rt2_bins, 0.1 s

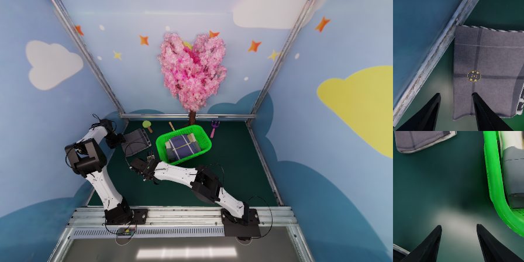R 226 194 89, 40 24 -88, 33 -94 -11, 59. L 439 506 60, 21 11 -97, 61 -79 4, 59. Camera -56 -57 805, 65 -1 -76, -1 -100 1

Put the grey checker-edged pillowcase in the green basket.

0 128 128 128 128 128 128 94 128 128 128 128 128 128 93
